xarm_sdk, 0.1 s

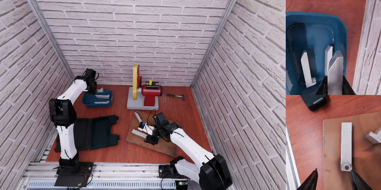R 175 -127 105, 10 53 -84, 94 -32 -9, 52. L 524 305 140, 43 17 -89, 89 6 45, 19. Camera -132 -80 887, 65 -1 -76, 2 -100 3
right.set_servo_cartesian([175.4, -127.4, 105.4, -174.0, -32.2, 68.0])
right.set_gripper_position(497)
left.set_servo_cartesian([523.5, 305.2, 139.6, 153.1, -7.1, 97.6])
left.set_gripper_position(183)

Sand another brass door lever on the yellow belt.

right.set_servo_cartesian([175.4, -127.6, 105.2, -174.0, -32.2, 68.0])
right.set_gripper_position(492)
left.set_servo_cartesian([505.8, 321.2, 118.0, 162.4, -10.1, 97.8])
left.set_gripper_position(0)
